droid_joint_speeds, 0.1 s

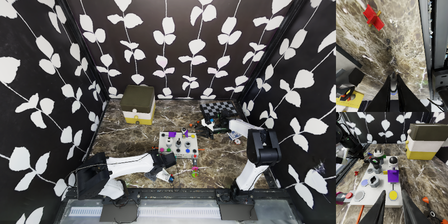R joints 4 105 64 -38 -70 -78, 332 -127 142, 3 94 -33, 100 -3 0, 33. L joints -64 81 45 -58 -13 52, 120 143 56, 16 15 -97, -89 45 -8, 14. Camera -118 68 886, 63 -1 -77, 0 -100 1

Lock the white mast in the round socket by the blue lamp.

[0.00, 0.00, 0.00, 0.00, 0.00, 0.00, 0.63, 0.02, -0.21, 0.36, -0.13, -0.03, -0.46, 1.00]
